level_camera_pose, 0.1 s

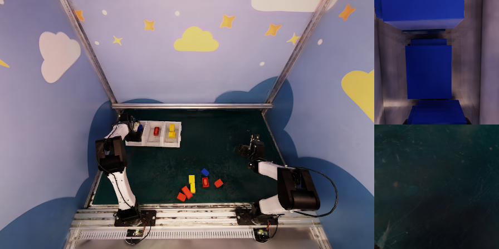R 393 846 486, 20 62 76, 97 1 -26, 97. L -343 868 571, 2 95 31, 100 0 -6, 42. Camera 908, 0 78 63, 100 0 0
R598711371520562576597501474097 L414717393502595531600500494042

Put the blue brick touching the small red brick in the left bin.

R598711372520562576597502474097 L413717393502595532600500495000
